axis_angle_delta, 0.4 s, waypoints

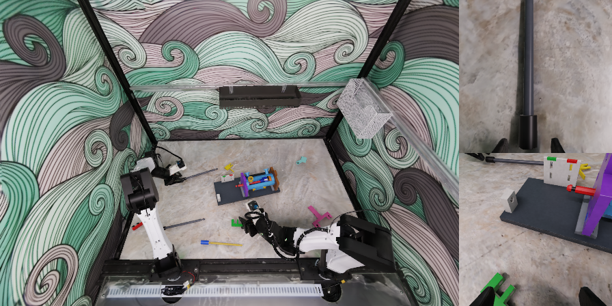R 208 -2 76, 70 53 -48, 57 -82 -7, 69. L 438 350 28, 22 -59 -78, -94 -34 0, 36. Camera -114 61 905, 64 1 -77, -1 -100 -2

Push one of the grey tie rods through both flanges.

right position: 0.0 0.0 0.0; gripper: 7.0
left position: 0.6 -1.0 -1.4; rotation: -0.27 0.88 0.39 0.1; gripper: 3.6
